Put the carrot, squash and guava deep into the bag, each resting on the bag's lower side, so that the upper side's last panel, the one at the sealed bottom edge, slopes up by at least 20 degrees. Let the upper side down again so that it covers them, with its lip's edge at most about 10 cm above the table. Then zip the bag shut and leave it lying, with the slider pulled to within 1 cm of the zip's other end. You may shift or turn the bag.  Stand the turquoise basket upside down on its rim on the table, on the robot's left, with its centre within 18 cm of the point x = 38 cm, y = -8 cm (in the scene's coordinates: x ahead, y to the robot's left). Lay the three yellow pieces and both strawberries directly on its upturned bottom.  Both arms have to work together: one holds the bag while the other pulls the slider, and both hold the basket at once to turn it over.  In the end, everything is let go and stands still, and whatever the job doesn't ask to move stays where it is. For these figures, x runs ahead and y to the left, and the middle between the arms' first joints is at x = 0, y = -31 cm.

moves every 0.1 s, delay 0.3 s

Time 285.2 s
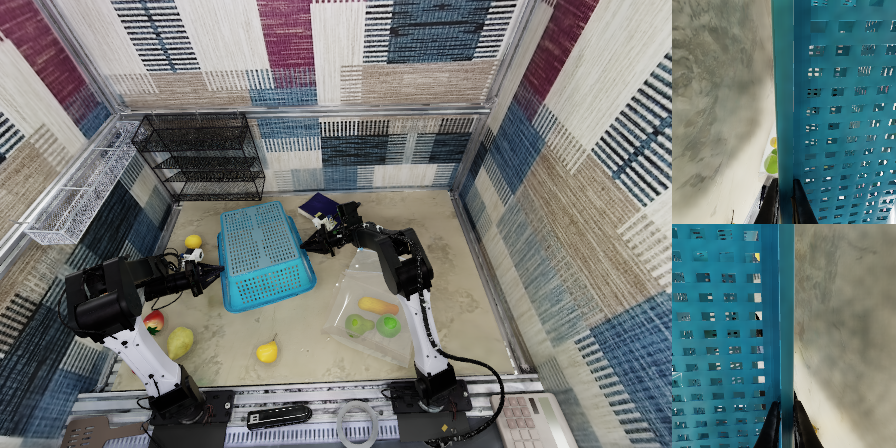C552 R471701381405527483528596494010 L415696359590519540512403519009

R475507486509492497500 L476533503506511520500
R477500487509492498506 L479531502506510519500
R479497489508492499500 L481530501505509518500
R480498489507492499500 L482530501504509517500
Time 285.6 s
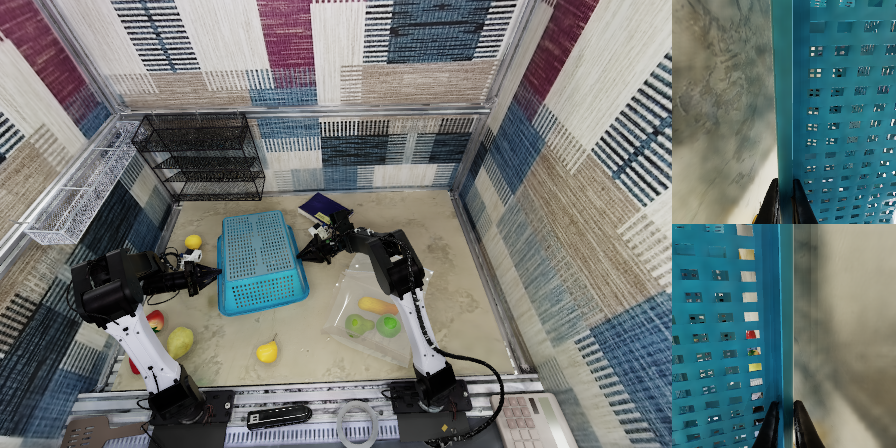C552 R466714379409539484540592497012 L409704361590528534523405520009

R482496489506493501500 L484529500502508516500
R483496489505493501500 L486529498501507515500
R485496489504492502500 L488530496499507514500
R485497489504491502500 L489531496498506513500
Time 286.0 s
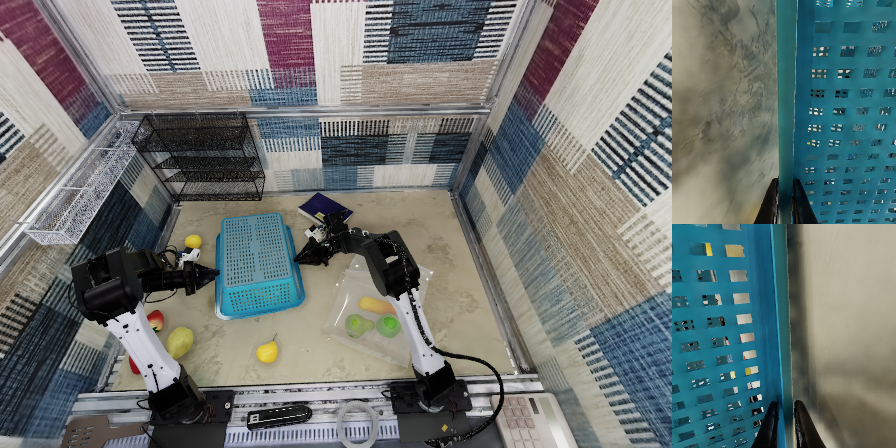C552 R464717379412545485545589501013 L407707362589533532530406515009

R486499488503491502500 L489532495497506513500
R486499488503492502500 L490531495496506513500
R486499487503492503500 L490530495496506513500
R486499488503493503500 L490529495496506513500
